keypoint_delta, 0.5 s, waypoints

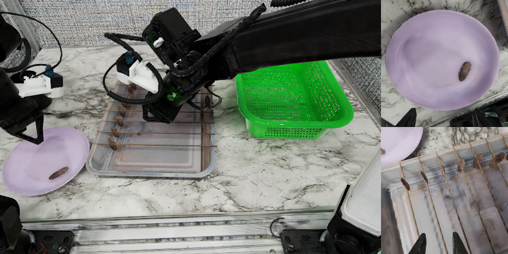R -97 376 379, -58 78 23, 36 -1 93, 26. L -354 379 327, 0 100 -2, 84 -1 -55, 58. Camera 500, -2 75 66, 100 2 0

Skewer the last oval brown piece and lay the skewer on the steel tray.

R582463537529501581584510543 L510516488506502527493500470
